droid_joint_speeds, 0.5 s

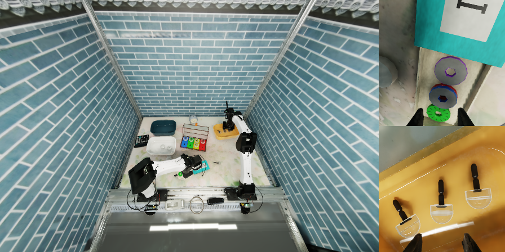R joints 1 143 137 -73 3 15, 520 -304 67, 16 -4 -99, -25 -97 0, 44. L joints -62 93 56 -53 -8 -1, 149 82 45, 14 7 -99, -86 -48 -16, 36. Camera -107 61 891, 63 -1 -77, -1 -100 1

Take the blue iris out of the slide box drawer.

[0.00, 0.01, 0.01, -0.01, 0.00, 0.00, 0.53, 0.01, 0.03, -0.05, 0.08, 0.00, 0.01, 0.61]
